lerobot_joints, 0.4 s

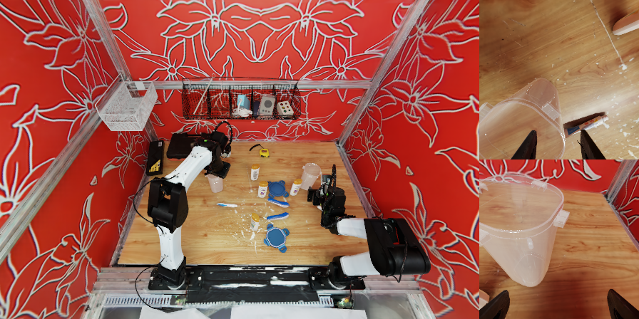R joints 2 82 17 38 9 -5, 358 -321 83, 89 -13 -43, -8 -99 14, 94. L joints -21 112 100 -65 1 4, 400 152 141, 22 -10 -97, -41 -91 0, 40. Camera -128 62 873, 65 0 -76, 0 -100 0
{"right_j1.pos": 1.8, "right_j2.pos": 82.2, "right_j3.pos": 17.2, "right_j4.pos": 38.3, "right_j5.pos": 8.8, "right_j6.pos": -4.7, "right_grip.pos": 100, "left_j1.pos": -21.5, "left_j2.pos": 112.0, "left_j3.pos": 100.4, "left_j4.pos": -65.0, "left_j5.pos": 1.2, "left_j6.pos": 4.1, "left_grip.pos": 43}

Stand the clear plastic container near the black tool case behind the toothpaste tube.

{"right_j1.pos": 1.8, "right_j2.pos": 82.2, "right_j3.pos": 17.2, "right_j4.pos": 38.3, "right_j5.pos": 8.8, "right_j6.pos": -4.7, "right_grip.pos": 100, "left_j1.pos": -21.5, "left_j2.pos": 112.6, "left_j3.pos": 98.9, "left_j4.pos": -63.2, "left_j5.pos": 1.0, "left_j6.pos": 4.1, "left_grip.pos": 31}
